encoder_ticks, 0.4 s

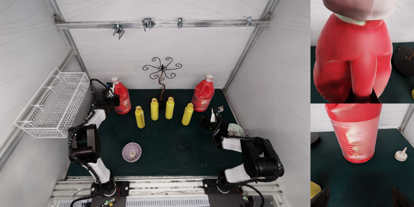R joints 0 85 24 37 2 4, 389 -311 99, 91 -3 -40, -6 -100 -4, 94. L joints 7 100 68 4 19 3, 514 308 196, 87 -24 -44, -21 -97 11, 15. Camera -134 61 880, 64 -1 -76, -2 -100 0
2054,3013,2317,2472,2069,2090,94,2122,3182,2826,2090,2268,2082,15

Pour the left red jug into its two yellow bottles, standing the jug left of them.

2054,3013,2317,2472,2069,2090,94,2120,3181,2824,2095,2266,2079,0
